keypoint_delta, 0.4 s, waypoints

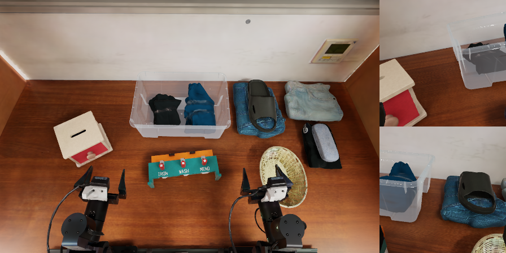R 226 631 184, -7 7 100, 99 -9 8, 96. L -253 642 183, 5 10 99, 98 16 -6, 96. Camera 820, 1 88 47, 100 -1 0

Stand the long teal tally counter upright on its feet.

R490462508537522494425548493 L495506513421523504519549482
